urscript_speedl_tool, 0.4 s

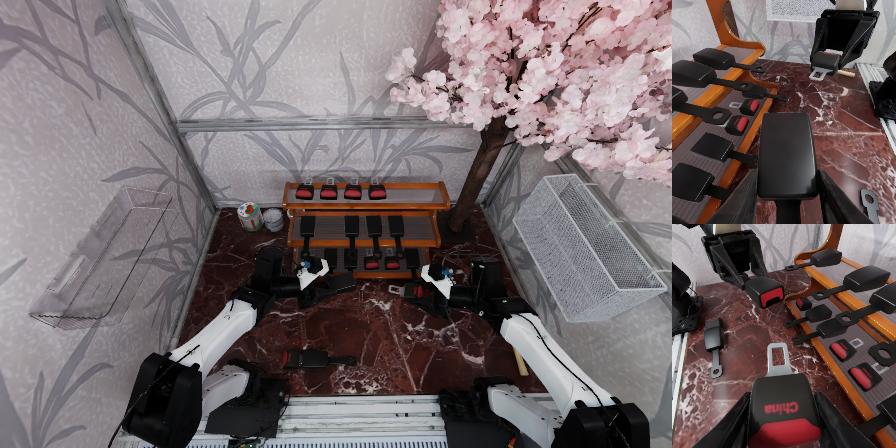R 205 716 345, -85 43 32, 37 3 93, 51. L -26 720 371, 91 36 23, 25 -1 -97, 46. Camera 905, -1 77 63, 100 1 0

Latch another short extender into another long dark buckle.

speedl(in_tool([-0.064, -0.036, 0.096, 0.32, -0.09, -0.12]), a=5) # right
rq_move(230) # right
speedl(in_tool([-0.048, 0.041, 0.072, -0.26, -0.07, 0.10]), a=5) # left
rq_move(255) # left
